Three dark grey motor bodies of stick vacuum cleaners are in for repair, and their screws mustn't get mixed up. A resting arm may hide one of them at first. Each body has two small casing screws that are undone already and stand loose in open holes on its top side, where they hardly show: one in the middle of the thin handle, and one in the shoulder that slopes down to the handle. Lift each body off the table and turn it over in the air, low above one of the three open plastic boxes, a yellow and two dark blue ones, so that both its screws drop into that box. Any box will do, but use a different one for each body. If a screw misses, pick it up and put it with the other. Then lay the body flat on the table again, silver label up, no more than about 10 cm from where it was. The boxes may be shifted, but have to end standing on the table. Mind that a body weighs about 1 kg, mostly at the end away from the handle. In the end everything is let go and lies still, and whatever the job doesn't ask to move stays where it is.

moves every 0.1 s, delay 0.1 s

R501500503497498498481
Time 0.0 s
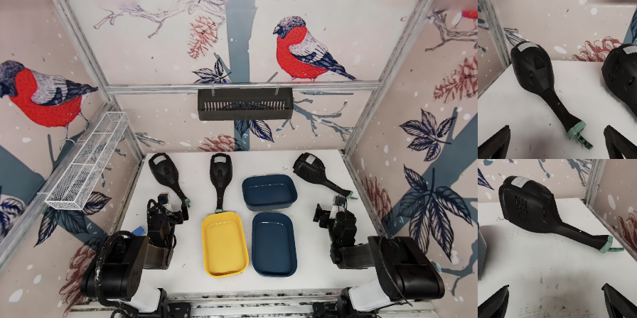C548 R596705365518533593598496482091 L431697368490521597600502510091

R502500506495497497481
R503498514491493494490
R504492522489489492500
R503492526486485490500
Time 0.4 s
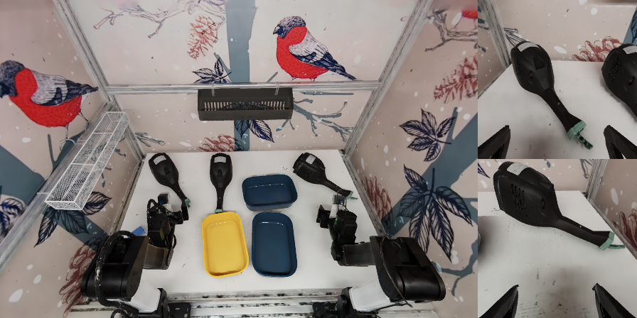C548 R597707367517539590598492485073 L431697368490521597600502510091

R501497525483482490500
R499503522480479491500
R499507520479477493500
R498512519478476495500
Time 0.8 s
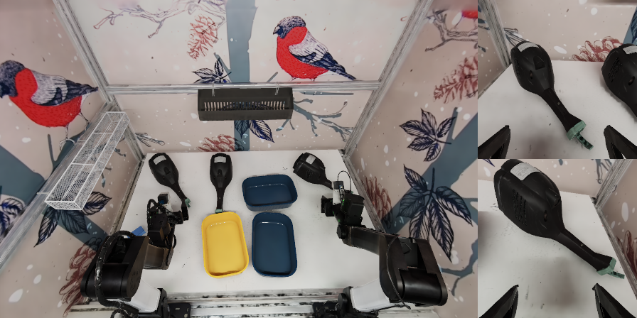C548 R601702377509549587598481500073 L431697368490521597600502510091

R497515518478474496500
R495514518480473498500
R495511517482472500500
R495509517484471503500
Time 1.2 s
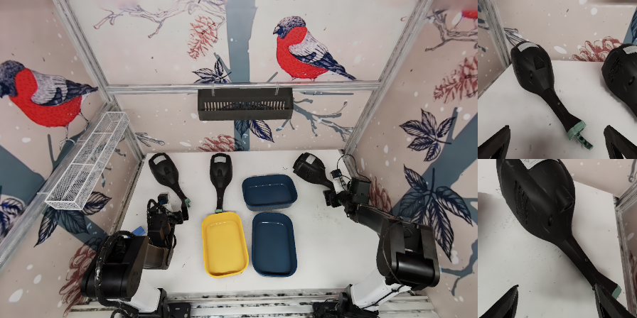C548 R603704386495564577595479524073 L431697368490521597600502510091

R495508517485470505500
R494507517488470507500
R492506515489470509500
R489506504491477509500
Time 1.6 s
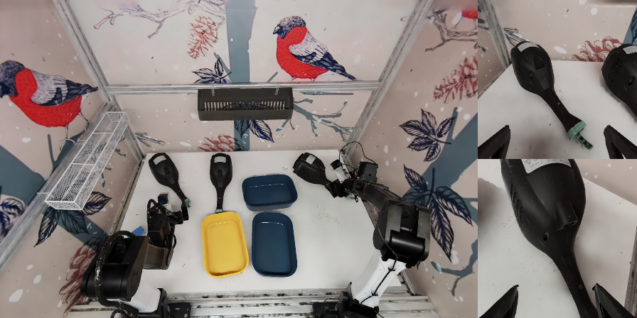C548 R607704396476571566586484549073 L431697368490521597600502510091

R488505501493479510500
R488504499494481511500
R491501506496482511500
R492502501496486510500
